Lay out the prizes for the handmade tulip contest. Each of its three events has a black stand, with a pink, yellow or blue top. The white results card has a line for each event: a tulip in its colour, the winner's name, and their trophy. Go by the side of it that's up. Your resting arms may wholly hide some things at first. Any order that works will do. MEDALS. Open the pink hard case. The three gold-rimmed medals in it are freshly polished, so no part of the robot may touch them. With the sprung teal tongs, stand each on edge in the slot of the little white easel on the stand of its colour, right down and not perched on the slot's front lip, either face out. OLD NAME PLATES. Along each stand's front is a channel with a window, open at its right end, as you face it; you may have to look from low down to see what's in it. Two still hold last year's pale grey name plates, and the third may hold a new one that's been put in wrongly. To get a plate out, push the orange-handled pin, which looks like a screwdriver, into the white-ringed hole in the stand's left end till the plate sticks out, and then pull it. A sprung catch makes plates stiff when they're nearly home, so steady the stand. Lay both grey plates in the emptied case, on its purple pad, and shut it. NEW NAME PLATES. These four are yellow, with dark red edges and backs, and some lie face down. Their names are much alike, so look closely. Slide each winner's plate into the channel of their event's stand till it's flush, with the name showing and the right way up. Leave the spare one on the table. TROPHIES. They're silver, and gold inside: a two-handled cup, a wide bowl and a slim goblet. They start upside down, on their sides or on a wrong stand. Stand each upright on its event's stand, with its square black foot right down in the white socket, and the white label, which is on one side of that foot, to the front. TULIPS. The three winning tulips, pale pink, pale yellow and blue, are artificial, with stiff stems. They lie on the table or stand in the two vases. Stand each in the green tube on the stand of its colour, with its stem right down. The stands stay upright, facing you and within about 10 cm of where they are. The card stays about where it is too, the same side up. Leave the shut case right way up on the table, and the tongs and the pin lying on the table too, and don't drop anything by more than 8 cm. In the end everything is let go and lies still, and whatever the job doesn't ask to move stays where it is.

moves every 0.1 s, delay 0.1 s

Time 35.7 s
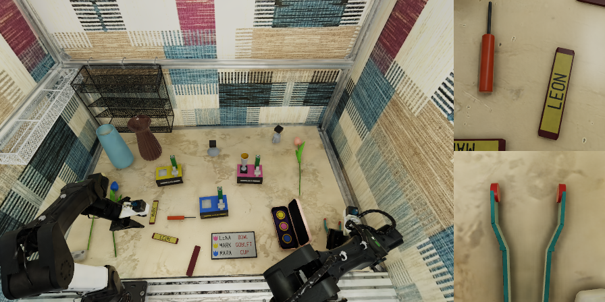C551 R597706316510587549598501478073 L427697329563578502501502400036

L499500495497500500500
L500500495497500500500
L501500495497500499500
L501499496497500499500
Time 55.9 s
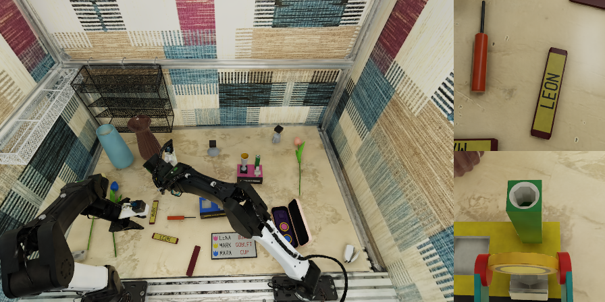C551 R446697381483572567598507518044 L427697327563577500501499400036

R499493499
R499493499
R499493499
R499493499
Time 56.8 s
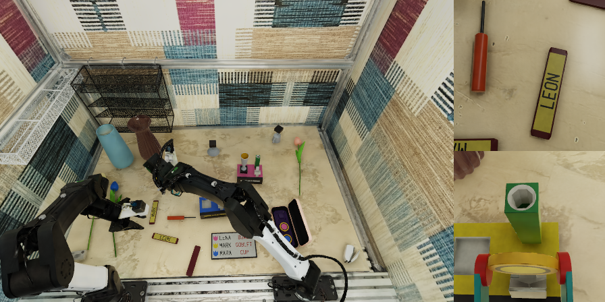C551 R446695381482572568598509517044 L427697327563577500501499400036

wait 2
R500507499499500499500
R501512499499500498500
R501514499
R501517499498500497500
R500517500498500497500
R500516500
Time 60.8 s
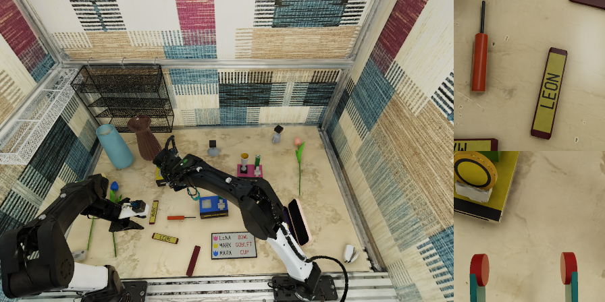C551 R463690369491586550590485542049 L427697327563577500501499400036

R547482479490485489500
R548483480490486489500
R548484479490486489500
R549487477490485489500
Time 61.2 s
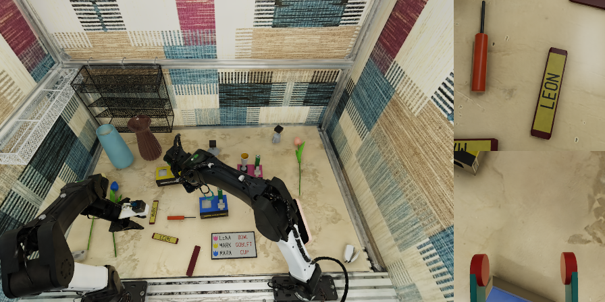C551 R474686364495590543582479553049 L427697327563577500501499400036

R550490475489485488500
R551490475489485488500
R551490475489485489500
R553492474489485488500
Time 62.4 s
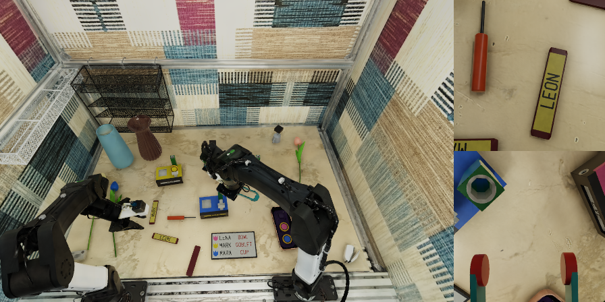C551 R510683351513596525552472581049 L427697327563577500501499400036

R540500479491490492500
R540499479491489491500
R543502478491488490500
R549505475490487488500
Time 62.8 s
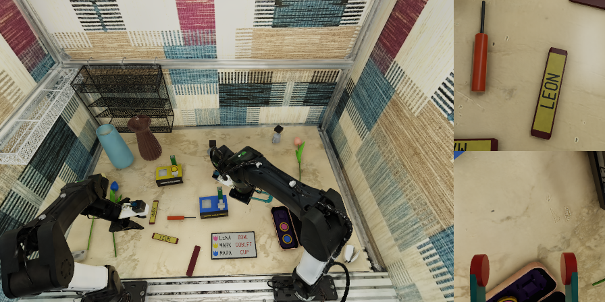C551 R521684347519596520542474587049 L427697327563577500501499400036

R552506475489486487500
R551507475489485487500
R547508476489486487500
R547511476489485486500
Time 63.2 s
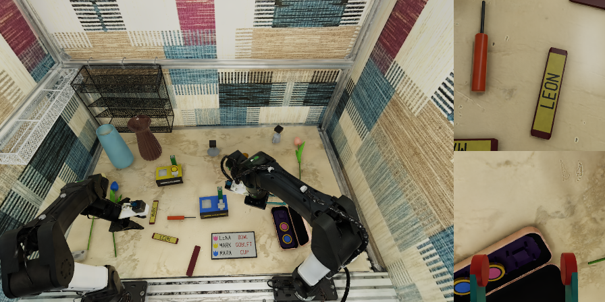C551 R533686343527595516530476592049 L427697327563577500501499400036

R546514476488484486500
R540513479489486488500
R538516481489485488500
R537520482489484487500
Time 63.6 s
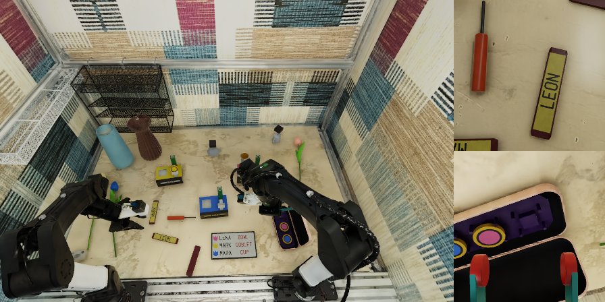C551 R545691338537592511516482597049 L427697327563577500501499400036

R532518483491486489500
R528518486491486489500
R522517490492487490500
R519515490493490492500
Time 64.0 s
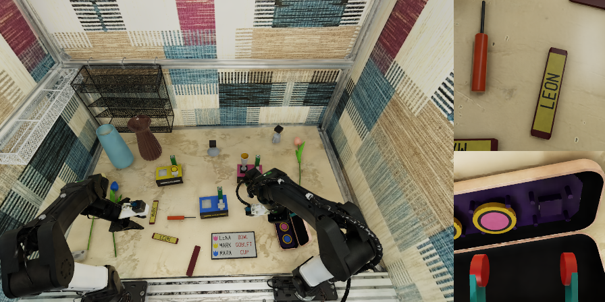C551 R553698335546588510501489599049 L427697327563577500501499400036

R517515490493491492500
R515515490493493493500
R514514489493494494500
R512514489493496495500
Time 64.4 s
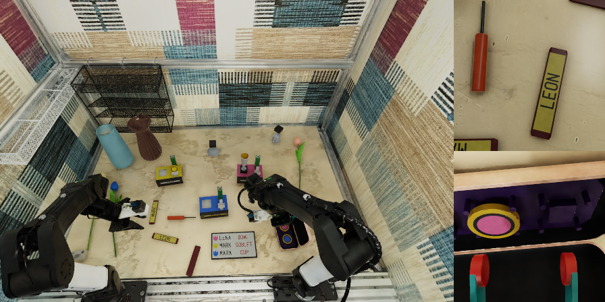C551 R555702335550586512492491599049 L427697327563577500501499400036

R510512490494497496500
R509512490494498496500
R509512488494499497500
R509512488494499497500
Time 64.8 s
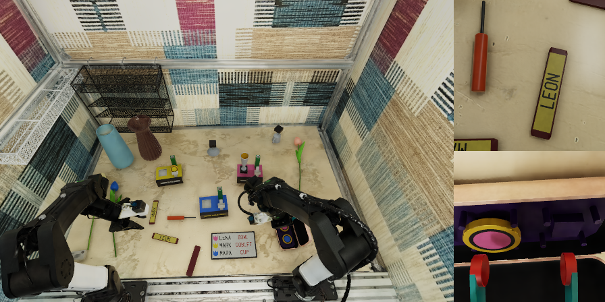C551 R556706335551585512490492599049 L427697327563577500501499400036

R509512487494499497500
R509509488494499497500
R509506488494499497500
R509504488494499497500
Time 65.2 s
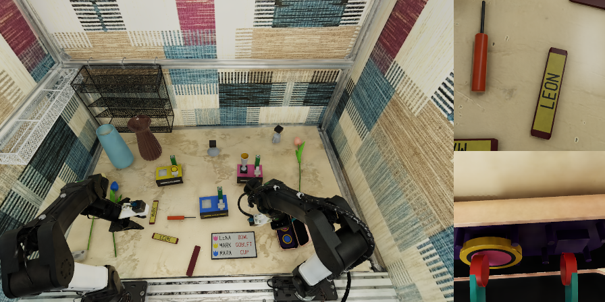C551 R556708335551585512489492599049 L427697327563577500501499400036

R510503487494499497500
R510503487494500497500
R508503487494500498500
R506502489495500499500
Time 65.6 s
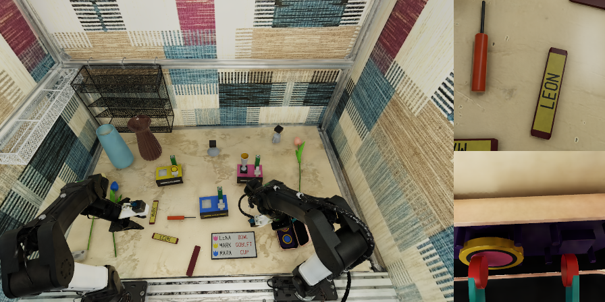C551 R557709334553584512488493599049 L427697327563577500501499400036

R504501491495500499500
R502500493496500500500
R501500495
R500499498
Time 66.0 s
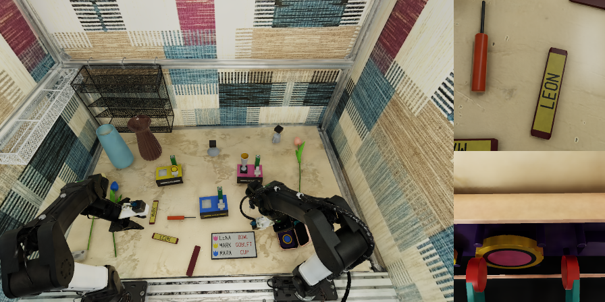C551 R558709332554584509488497599049 L427697327563577500501499400036

R499499500
R499499501
R499499502
R499499502
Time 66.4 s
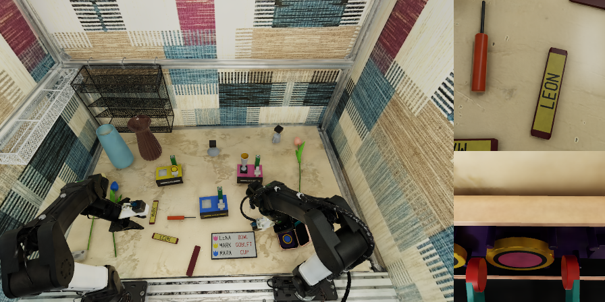C551 R558709331553584508488498599049 L427697328563577500501499400036

R499499502
R499499502
R499499502
R499499502
R499499502
R499499502
R499499502
R501500500
R504501498499500499500
R504501498
R504502498
R503502498
R503502498
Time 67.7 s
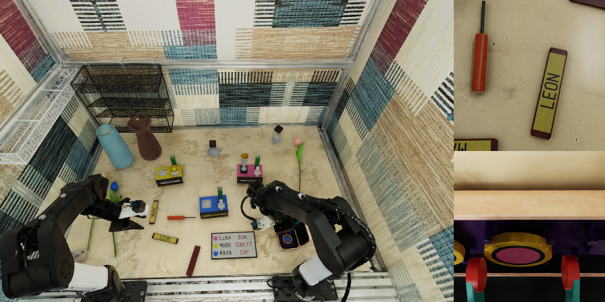C551 R559709332553584507489498599049 L427697328563577500501499400036

R502502498
R502502498
R502502498
R502501498
R502501499
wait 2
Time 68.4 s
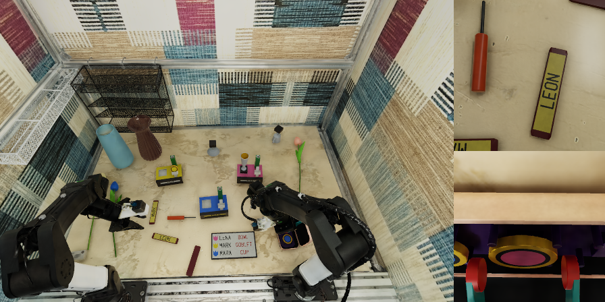C551 R559709331554584507488500599049 L427697328563577500501499400036

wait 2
R501501500
R500502500500501500500
R500505500
R500508500500503500500
R499507500
R499505501
R498502501
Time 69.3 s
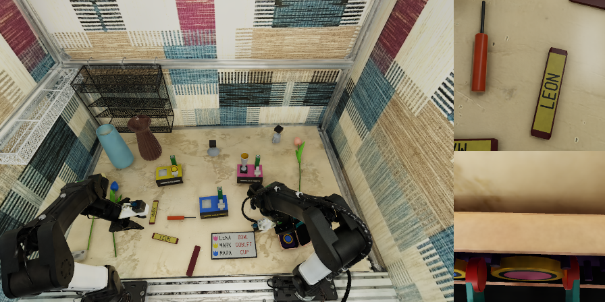C551 R560711330555584505489501599049 L427697328563577500501499400036

R498501501
R498502501
R498502501
R498501501502501501493
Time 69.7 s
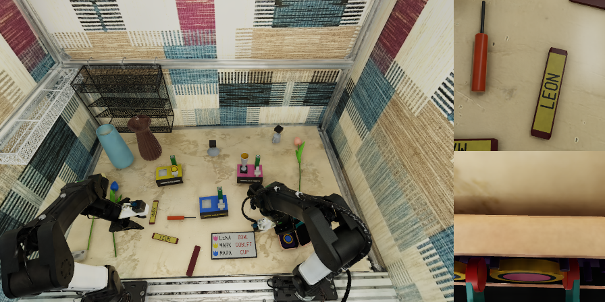C551 R560711331555584505490501599049 L427697328563577500501499400036

R499501501501501501493
R499501500500500501495
hold
hold
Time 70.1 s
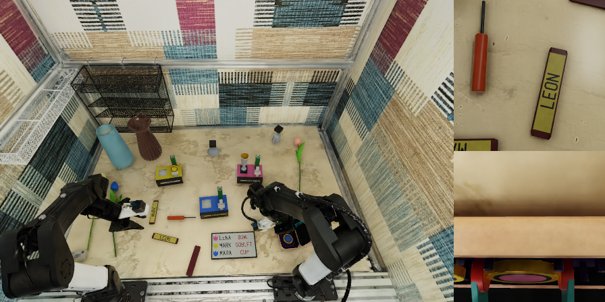C551 R560711331554584506491499600045 L427697328563577500501499400036

hold
R498492499
R498483499
R492469501502501503500
R487456504504503505500
R486462510508509509500
R488475511509513511500
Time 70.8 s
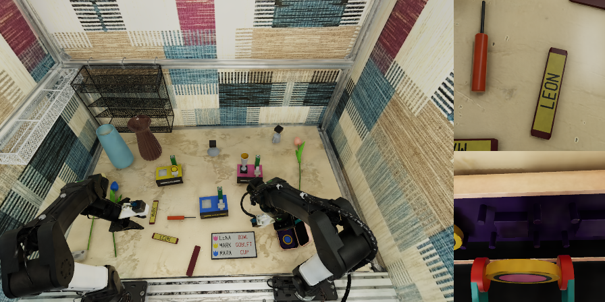C551 R557703334550586508494494600045 L427697328563577500501499400036

R490487511510516513500
R489490515512518515500
R485489521515518518500
R482487527518518520500
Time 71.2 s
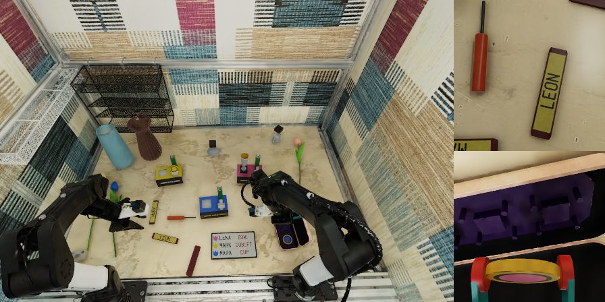C551 R555702335543590507509488599044 L427697328563577500501499400036

R481487529519518520500
R480487530520518520500
R479487531520519520500
R479486532520519520500
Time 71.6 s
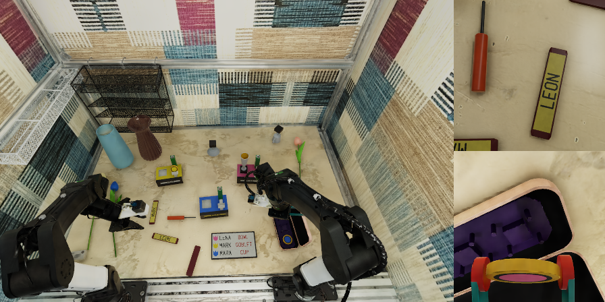C551 R552701341529595514532476592044 L427697328563577500501499400036

R480485533521519521500
R480484533521519521500
R480484533522519521500
R480485532521519521500
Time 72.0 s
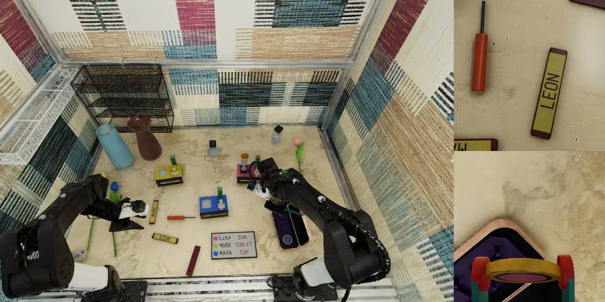C551 R549700347519595523550470581044 L427697328563577500501499400036

R481487531520519520500
R482486532520519521500
R481484533521519521500
R481483534522520521500
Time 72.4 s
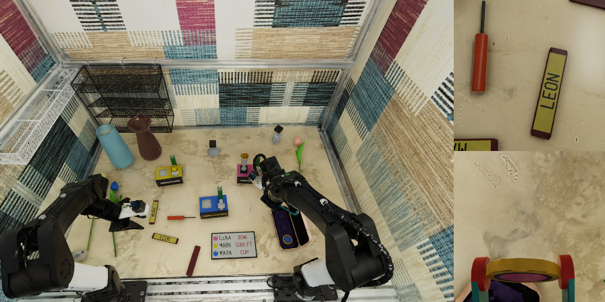C551 R545700353509593534568469566044 L427697328563577500501499400036

R481480535523520521500
R481479536523520521500
R481478536524519521500
R480476537524519521500
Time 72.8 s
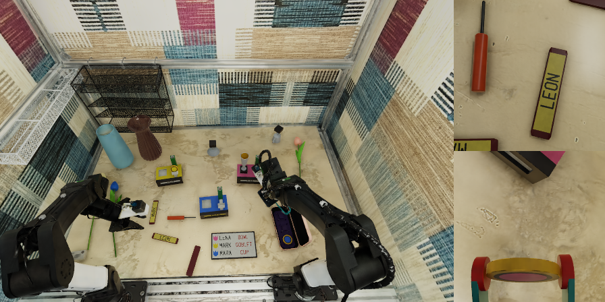C551 R542700359504589546584472546044 L427697328563577500501499400036

R479475536524519522500
R479473537525519522500
R481474537525520521500
R482475537525521521500
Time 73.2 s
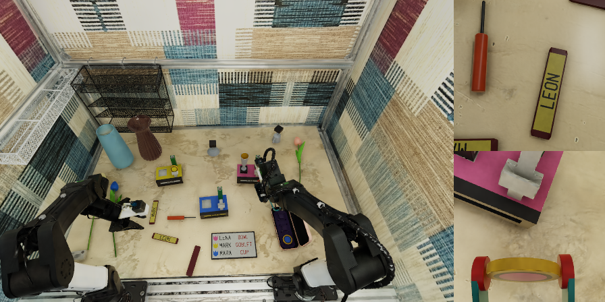C551 R538699365499581559595482527044 L427697328563577500501499400036

R483475538525521521500
R484476537524521521500
R487479535522518518500
R489481533520515515500
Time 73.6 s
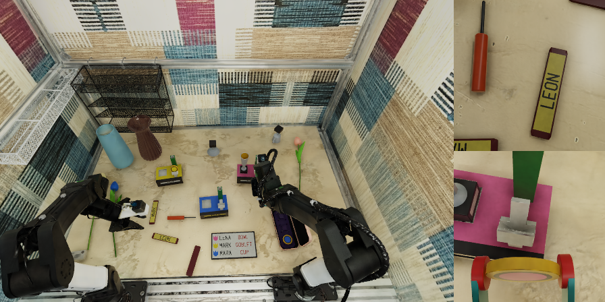C551 R534699372499571570600494507044 L427697328563577500501499400036

R491482528517512512500
R493483523514508509500
R494484520512505506500
R495487518511503505500
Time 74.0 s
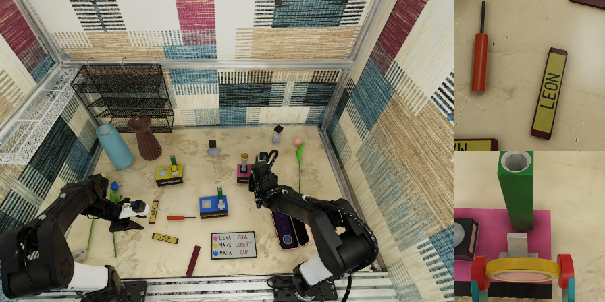C551 R533700377501565576600502497044 L427697328563577500501499400036

R496490517510503503500
R497491516509502503500
R498489516509502503500
R498486514509502503500
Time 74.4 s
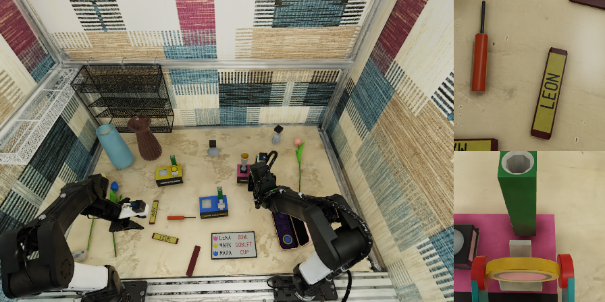C551 R533702378501564577600503496044 L427697328563577500501499400036

R497484513508502503500
R497484512508502503500
R497484512508502502500
R497484512508502502500
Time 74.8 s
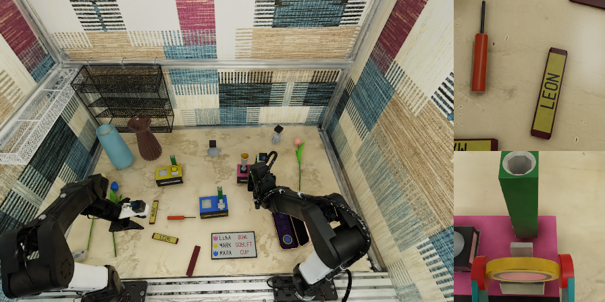C551 R532702379500563578600504496044 L427697328563577500501499400036

R498486511507502502500
R498488509505501502500
R498491506504501501500
R498493504
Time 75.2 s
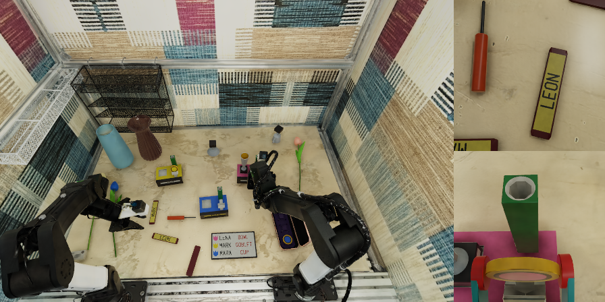C551 R532700381501559580600505495044 L427697328563577500501499400036

R499495503
R499497503
R499498501
hold
